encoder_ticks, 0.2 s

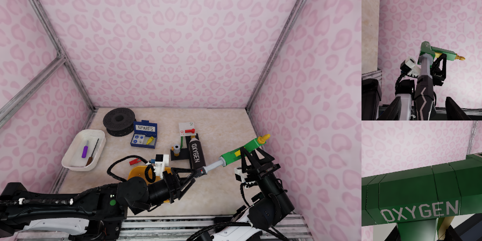R joints -63 21 17 84 -71 -90, 164 -271 385, 87 38 31, -44 88 18, 45. L joints -84 65 47 17 -18 -92, 93 -84 333, 41 -91 -4, 4 -2 100, 55. Camera -105 -28 828, 66 -4 -75, -2 -100 3
1335,2292,2247,3009,1235,1027,45,1093,2786,2578,2240,1839,1003,55

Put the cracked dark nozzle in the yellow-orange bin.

1335,2292,2247,3010,1235,1029,0,1112,2822,2600,2274,1863,981,56
